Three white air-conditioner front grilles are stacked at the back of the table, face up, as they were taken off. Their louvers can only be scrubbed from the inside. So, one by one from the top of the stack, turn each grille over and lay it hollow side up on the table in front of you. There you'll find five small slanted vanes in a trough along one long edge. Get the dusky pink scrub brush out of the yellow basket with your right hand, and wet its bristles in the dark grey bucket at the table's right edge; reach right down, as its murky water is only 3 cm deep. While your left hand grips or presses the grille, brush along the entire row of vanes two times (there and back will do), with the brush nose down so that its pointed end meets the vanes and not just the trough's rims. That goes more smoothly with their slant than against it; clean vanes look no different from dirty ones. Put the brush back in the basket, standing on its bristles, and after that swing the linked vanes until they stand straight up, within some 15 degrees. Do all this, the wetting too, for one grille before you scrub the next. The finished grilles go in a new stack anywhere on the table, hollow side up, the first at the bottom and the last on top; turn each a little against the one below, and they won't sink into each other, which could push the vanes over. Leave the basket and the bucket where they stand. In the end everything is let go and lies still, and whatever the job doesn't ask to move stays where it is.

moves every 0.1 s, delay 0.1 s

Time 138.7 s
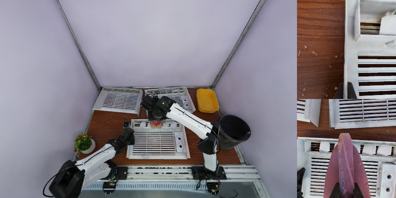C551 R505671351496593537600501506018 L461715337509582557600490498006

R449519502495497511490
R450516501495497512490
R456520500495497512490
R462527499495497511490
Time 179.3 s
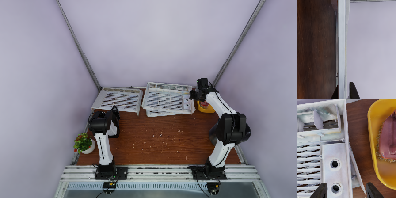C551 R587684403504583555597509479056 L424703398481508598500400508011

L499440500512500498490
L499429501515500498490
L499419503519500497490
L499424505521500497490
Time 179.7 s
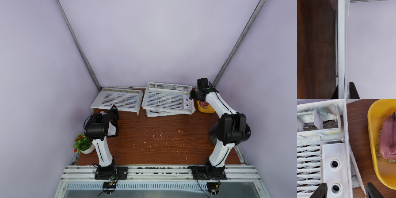C551 R587684403504583555597509479056 L424698396481514597501401514011

L499415505524500497490
L498418506526500498490
L498420506527500498490
L499423507528500498490
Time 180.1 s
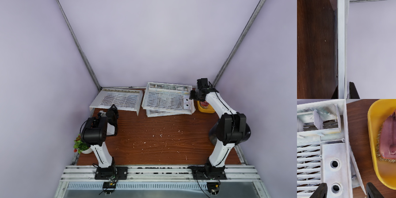C551 R587684403504583555597509479056 L424696395481517597500402517011

L499423508528500498490
L499424508528500498490
L498423508528500498490
L500425508528500498490
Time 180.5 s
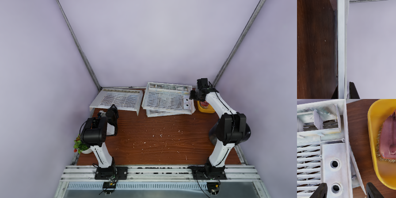C551 R587684403504583555597509479056 L424695395481517597499402518011

L500427508528500499490
L500416507529500501490
L500423504527500502490
L500420501526500502490
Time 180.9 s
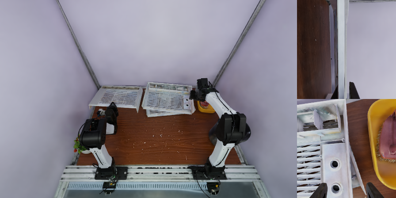C551 R587684403504583555597509479056 L424685397481509598497400509011

L501422499523500502490
L500438498520500502490
L500452498517500502490
L500465499515500501490
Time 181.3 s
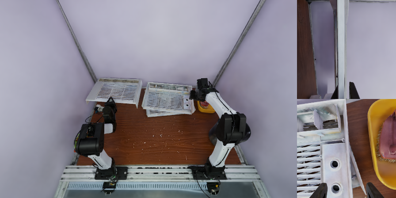C551 R587684403504583555597509479056 L424673397481500598497400499011

L501472499513500501490
L501472499513500501490
L500470499514500502490
L500469499514500502490
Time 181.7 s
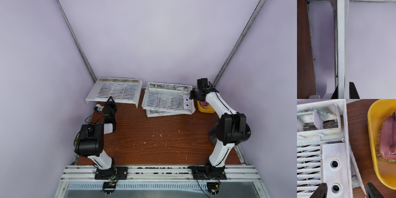C551 R587684403504583555597509479056 L424673397481501598497400500011

L500469499514500502490
L501470499514500502490
L500472499513500501490
L500475499511500501490
L500481499509500501490
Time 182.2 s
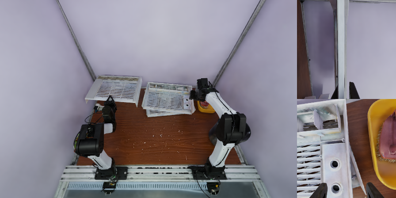C551 R587684403504583555597509479056 L424670397481495598497400495011

L500487499506500501490
L500493499504500501490
L500498499
hold
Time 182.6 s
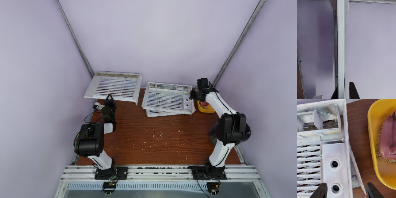C551 R587684403504583555597509479056 L425665397481488597498401487011

L500503500
L500504500
L500503500
L500502500
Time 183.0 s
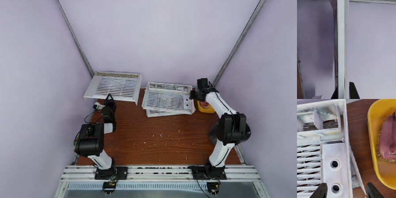C551 R587684403504583555597509479056 L425665397481488597498401487011

hold
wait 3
R514498502505502497485 L506491493500499508490
R527496505510503495485 L512480486501498516490
R538495507515505493491 L516470480501496523490
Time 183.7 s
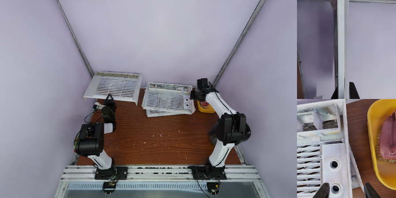C551 R588686403505583556597508479042 L425665397481488597504401488011

R546486510520505491500 L520461474502496527490
R547477514524505491500 L521459472503496529490
R543475517525504490500 L519464473501495530490
R539480518524504490500 L518474474499494530490
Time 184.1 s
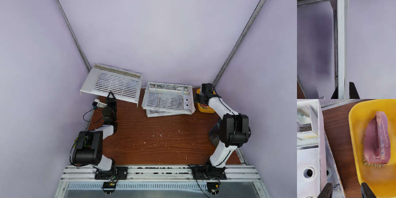C551 R601690403514576564596504474041 L432649390484475595529406480011

R537485517523503491500 L517481476496493530490
R536488515522503491500 L518487476495493530490
R536490514522503491500 L520489476494494531490
R534492515521503491500 L523492475494494531490
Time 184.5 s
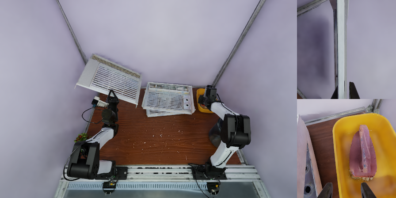C551 R611693405522565573596501470041 L438638382486467593555419479011

R533496515520503491500 L525494474494495532490
R524495513516502493500 L526498474494495532490
R516494509511502495500 L527502473493495533490
R509488506509501496500 L529506473493495533490
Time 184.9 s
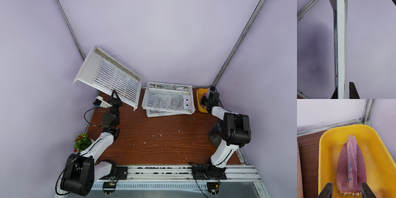C551 R618695407527554579595500468041 L446630373492461592575437480011

R507488505507500497500 L530509473492495534490
R506492502505500498500 L531511473492495535490
R505495501504500498500 L531513474492495535490
R504497500 L532517475492495536490
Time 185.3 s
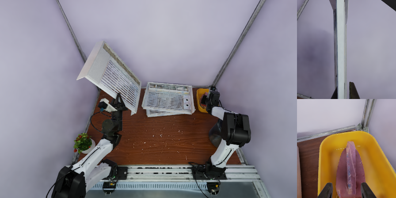C551 R618692409528550582595500468041 L455625363499459591588457481011

R503498500 L533520476492495537490
R502498500 L534526477491494538490
L534530477491494539490
L535535477491494540490
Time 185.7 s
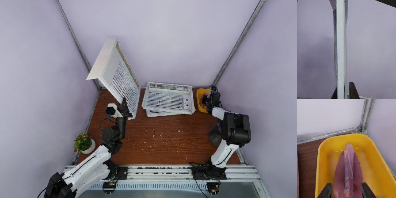C551 R620692409529548583595499468041 L466622351509459591597484483011

L535539477492494540490
L526536487492494534490
L526538487494494534490
L528538484495495534490
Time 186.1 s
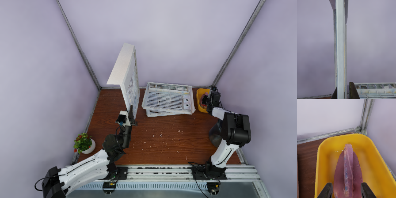C551 R620692409529548583595499468041 L473626343515464592599505486011

L526536485496496530490
L532537482496499533490
L534538480497499535490
L529535483498498532490
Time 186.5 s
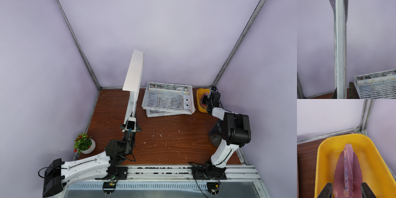C551 R620692409529548583595499468041 L479631336517469594597522490011

L534538481499500535490
L535539479499499537490
L531536481500500535490
L534539479501501537490
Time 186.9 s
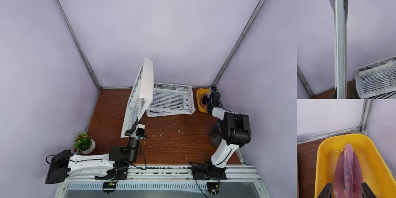C551 R620692409529548583595499468041 L487637329520477595591540490011

L534543479502502539490
L531540482502502537490
L532545481503504540490
L531548481504505541490
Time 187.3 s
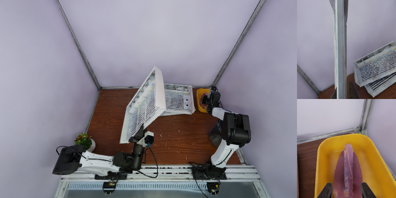C551 R620692409529548583595499468041 L491644323521484596584554491011

L530546483504505539490
L531552484505507541490
L528554485505507541490
L526553486505508539490
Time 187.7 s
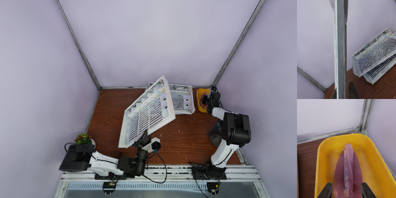C551 R620692409529548583595499468041 L495653320523490597574567489011

L526558486505508541490
L526562486505509543490
L524564486504509543490
L522567486504509544490
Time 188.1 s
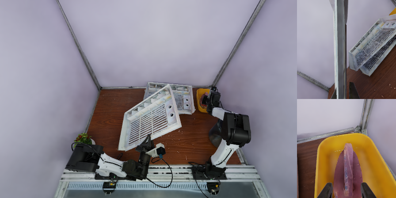C551 R620692409529548583595499468041 L500664316526496596560579487011

L520570487503508544490
L517572488503507544490
L513570489502506543490
L510564490502505539490
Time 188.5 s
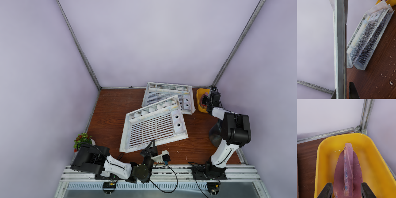C551 R620692409529548583595499468041 L505675313530501595543589485011

L506562491501504538490
L500567492502503537490
L492569495502501536490
L485567498504499534490
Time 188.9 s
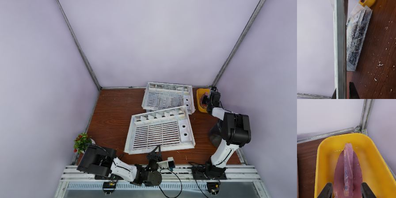C551 R620692409529548583595499468041 L513687309537510592527594479011

L480549502505497529490
L476539505507495524490
L474531506508494520490
L473530507509493520490
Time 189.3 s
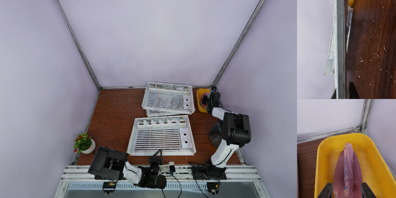C551 R620692409529548583595499468041 L515700307540518590515595474011

L473528508509494519490
L473524509508493515490
L472522509508493513490
L472520508507493511490
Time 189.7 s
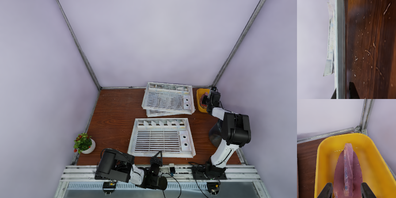C551 R620692409529548583595499468041 L515706307539520590506597476011

L473520508507493510490
L473519509506493509490
L473519509506493508490
L474515508505494507490
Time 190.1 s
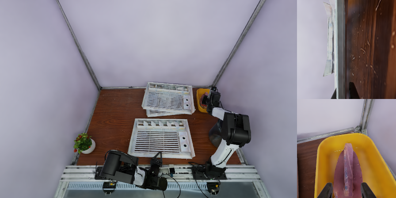C551 R620692409529548583595499468041 L515709307538519590503598478011

L474513508504494506490
L474512508504494506490
L474513508504494506490
L473513508504494507490
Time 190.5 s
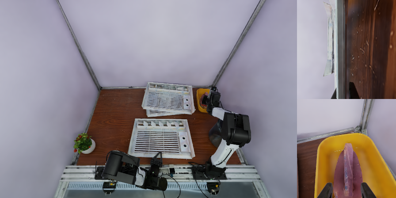C551 R620692409529548583595499468041 L515709307538519591503598479011

L473513508504494507490
L474513508504494507490
L477511507503495506490
L483508505503496505490
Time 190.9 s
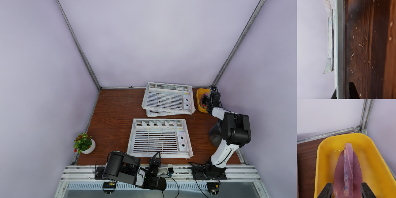C551 R620692409529548583595499468041 L511711308535518592501598480011

L489503504502497504490
L493502503501498503490
L496501502501499503490
L498500501
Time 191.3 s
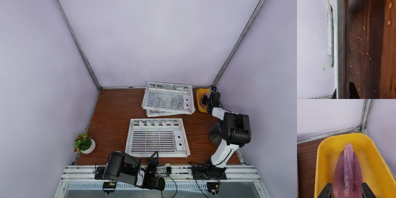C551 R620692409529548583595499468041 L509712309533517593501598481011

hold
hold
L500502499498501502530
L500505498494501503530
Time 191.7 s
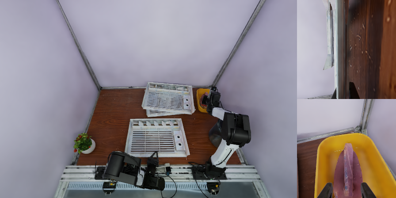C551 R620692409529548583595499468041 L508713309532518593501598481014

L500512496488503506522
L501519492484506510500
L500528489478508513500
L500535486474510515500
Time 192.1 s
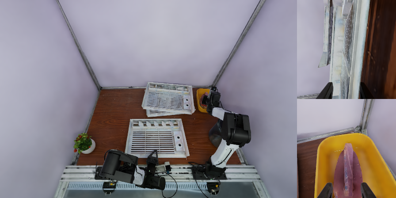C551 R620692409529548583595499468041 L508714309532526591508595471040

L497532479475510516500
L494527471477511515500
L490522463481510516500
L486522457482511517500
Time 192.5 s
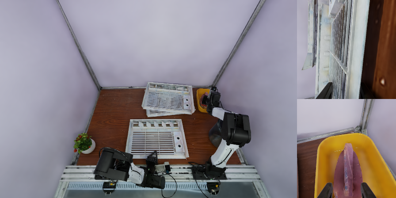C551 R620692409529548583595499468041 L507717305535541584507588454040

L484511460487510517500
L480501466491509517500
L479484475498508515500
L481472481503508514500
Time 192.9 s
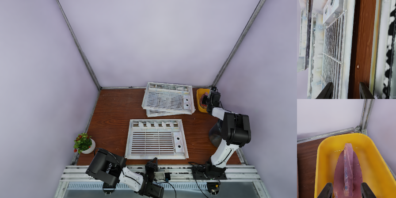C551 R620692409529548583595499468041 L508714295541547578507584446040

L482482490504507515500
L483494497505506517500
L483507501505505519500
L485510499504506519500
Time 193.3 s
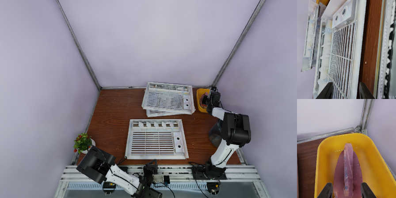C551 R620692409529548583595499468041 L506706292543545578509584446040

L488510498503506518500
L489510497503506518500
L490510497502506516500
L492509497501505514500
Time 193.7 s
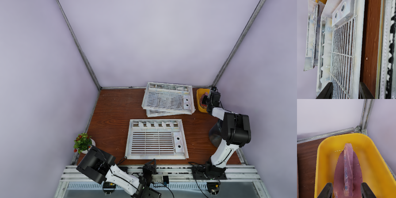C551 R620692409529548583595499468041 L504706292542546578502586449040

L495508498500504510500
L497505499500502507500
L499503499500501503500
hold
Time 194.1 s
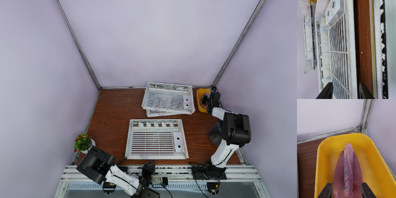C551 R620692409529548583595499468041 L503708292540549577493586449040

hold
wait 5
L497477502498498493500
L493455504496497487500
L487445509494492482500
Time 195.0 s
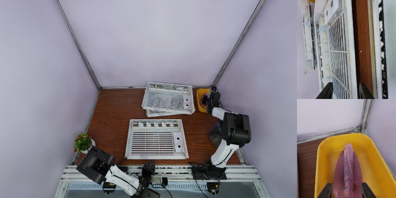C551 R620692409529548583595499468041 L503706291540550577494585448040

L482448514493488481500
L475466519493484485500
L470478522493482488500
L470483523492480488500
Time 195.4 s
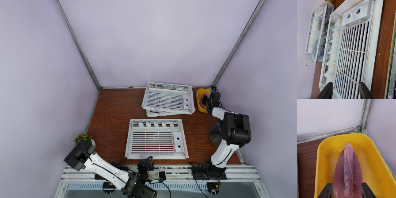C551 R620692409529548583595499468041 L499691293543549576516578440040

L471485523491479487500
L471487522489479487500
L471489521488479487500
L471490520488479486500
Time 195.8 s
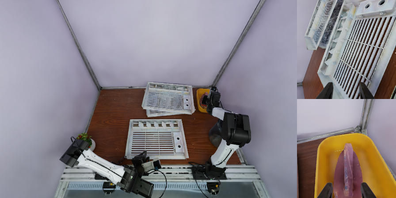C551 R620692409529548583595499468041 L491686301533551579541568439040

L472492518488479486500
L472496518488480487500
L473499517488480487500
L473502517488480487500
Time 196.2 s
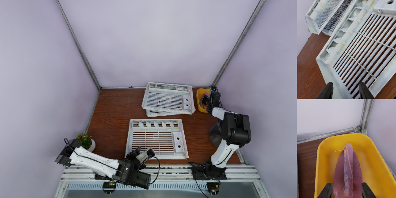C551 R620692409529548583595499468041 L484684307525556579562553442040

L474506516488481487500
L473510516488481487500
L473515515487482488500
L474520514487483488500
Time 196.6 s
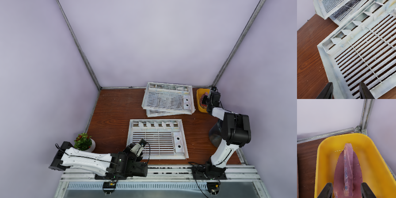C551 R620692409529548583595499468041 L477683312518561577579538451040

L477522513487483487500
L480523512488484487500
L482523512488485487500
L484523512488486487500
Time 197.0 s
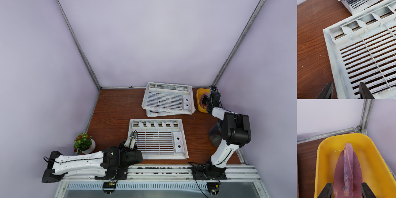C551 R620692409529548583595499468041 L467689318510569572593518469040

L485523512488487487500
L493517506491493490500
L496515505492495490500
L498514505493496491500
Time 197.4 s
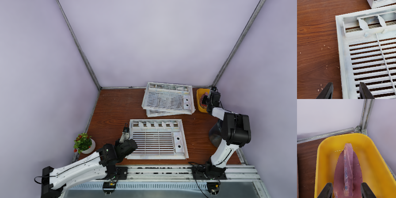C551 R620692409529548583595499468041 L461693322506574567598506484040

L494514507493494491500
L498512504495498493500
L500510503496499493500
L501509503497499494500
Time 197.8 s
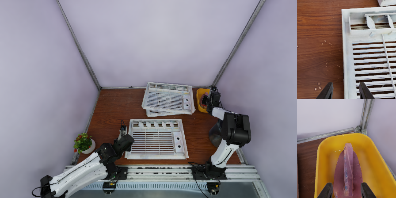C551 R620692409529548583595499468041 L459696324507578562600498492040

L499509504497498494500
L498508504497498494500
L498509505497498494500
L498508505498498494500
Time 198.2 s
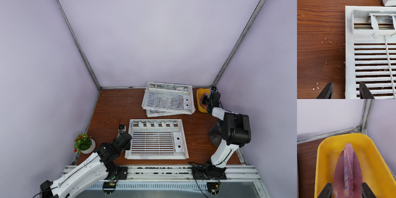C551 R620692409529548583595499468041 L457698325507580560600494497040

L501507503499500496500
L503506501500502497500
L504504501500502498500
L503504501
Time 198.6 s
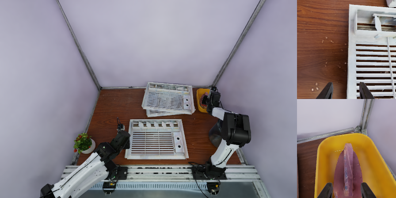C551 R620692409529548583595499468041 L456699326508581558600491500040

L502503501
L502503501
L501503501
L500502500
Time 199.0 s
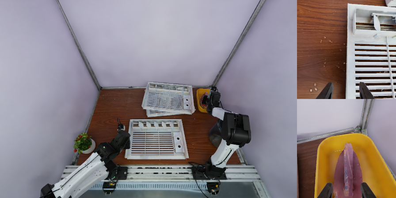C551 R620692409529548583595499468041 L457700326509581558599490499040

hold
hold
hold
hold
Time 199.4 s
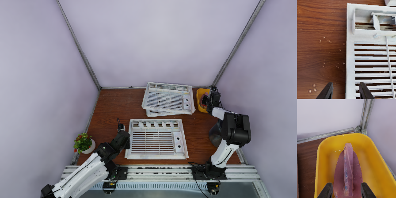C551 R620692409529548583595499468041 L457699326509581558599489499040

hold
R503513506499501501500 L501510507
R505526511498501501500 L502519514
R506528512 L502519514
R507534515 L506516515
R508529516499501501500 L509510516503502498500
